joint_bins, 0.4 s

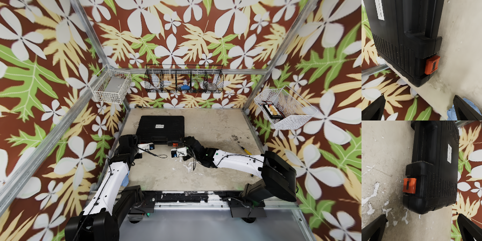R joints 56 95 54 2 14 -59, 283 53 127, 61 50 -62, 67 9 74, 93. L joints 7 57 32 -21 0 90, 289 339 125, 68 8 -73, -73 -8 -68, 93. Camera -45 63 797, 63 0 -78, 0 -100 0

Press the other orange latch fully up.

done
